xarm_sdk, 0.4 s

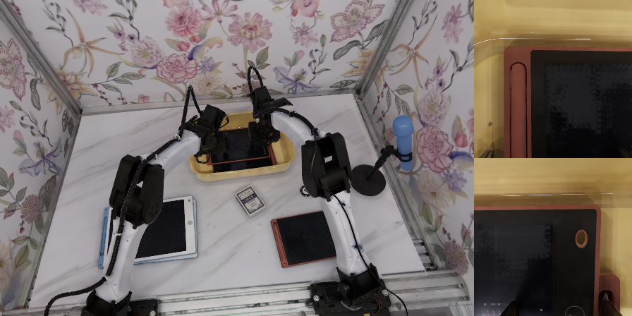R 529 -132 27, 31 8 -95, 2 -100 -8, 50. L 514 38 24, 48 -9 -87, 4 -99 13, 77. Camera -84 -14 847, 55 -3 -84, -8 -100 -2
right.set_servo_cartesian([528.8, -131.7, 26.8, -175.3, -18.4, -0.1])
right.set_gripper_position(452)
left.set_servo_cartesian([514.4, 38.2, 23.8, 171.6, -28.2, 6.4])
left.set_gripper_position(692)

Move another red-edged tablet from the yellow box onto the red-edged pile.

right.set_servo_cartesian([526.6, -111.2, 29.6, -169.9, -18.4, 0.7])
right.set_gripper_position(454)
left.set_servo_cartesian([511.4, 19.6, 27.2, 169.7, -27.6, 5.6])
left.set_gripper_position(700)
